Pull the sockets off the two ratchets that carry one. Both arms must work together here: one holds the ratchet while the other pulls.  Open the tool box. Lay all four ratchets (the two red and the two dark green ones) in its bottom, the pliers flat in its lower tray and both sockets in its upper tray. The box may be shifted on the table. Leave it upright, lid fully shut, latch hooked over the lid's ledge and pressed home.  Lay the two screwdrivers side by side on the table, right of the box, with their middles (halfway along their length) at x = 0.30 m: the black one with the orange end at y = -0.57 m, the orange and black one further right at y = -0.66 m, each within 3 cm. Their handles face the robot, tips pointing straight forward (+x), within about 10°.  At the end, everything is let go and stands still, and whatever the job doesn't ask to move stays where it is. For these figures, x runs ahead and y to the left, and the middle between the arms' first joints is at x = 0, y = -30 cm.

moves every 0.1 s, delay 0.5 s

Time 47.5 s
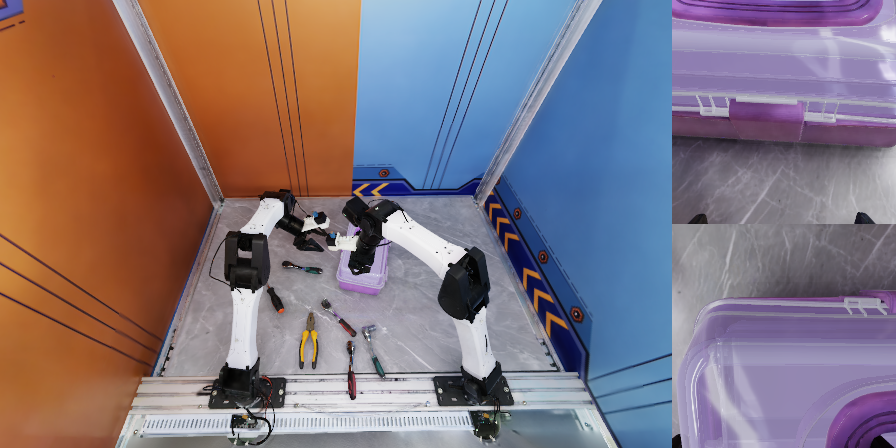C549 R516687372481598508522496598080 L489694395578561487484499401066

R501516487493499497500 L510509501500499495500
R501516487493499497500 L521519502499499491500
R501516487493499497500 L531528501498499487500
R501516487493499497500 L537530502498499483500
R501516487493499497500 L535525503498499485500
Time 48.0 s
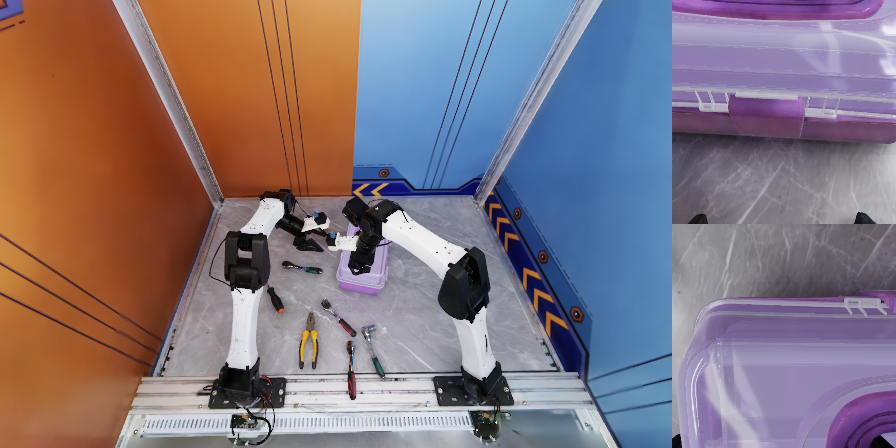C549 R516687372481598508522496598080 L488694395577562488484500401066

R501516487493499497500 L530521504498499488500
R501516487493499497500 L525517505499499491500
R501516487493499497500 L523519501497499493500
R501516487493499497500 L516519499496499495500
R501516487493499497500 L510516499496500496500
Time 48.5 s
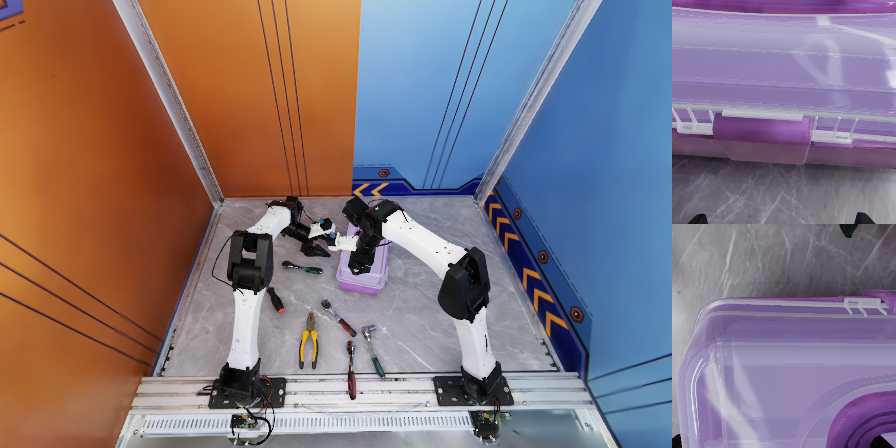C549 R516687372481598508522496598080 L497702394582556488485500401066

R501516487493499497500 L505513499496500496500
R501516487493499497500 L503512498496500496500
R501516487493499497500 L503512498496501496500
R501516487493499497500 L502513497496501496500
R501516487493499497500 L502512496495501497500
